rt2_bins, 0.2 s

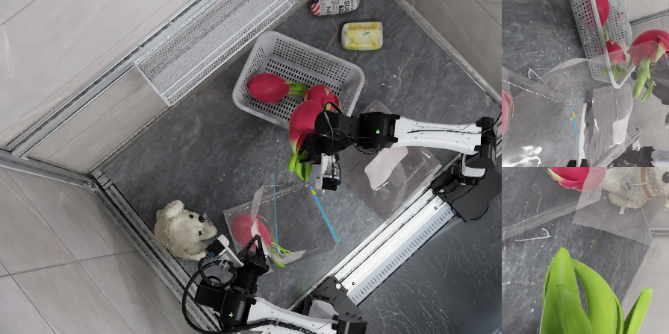R 355 84 216, 21 67 -71, 52 54 66, 16. L 270 313 240, 45 -74 -51, -5 -59 81, 2. Camera 305 304 1351, 11 -9 -99, -65 -76 0

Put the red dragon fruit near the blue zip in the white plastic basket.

0 130 127 128 129 129 127 230 128 128 128 128 128 128 255
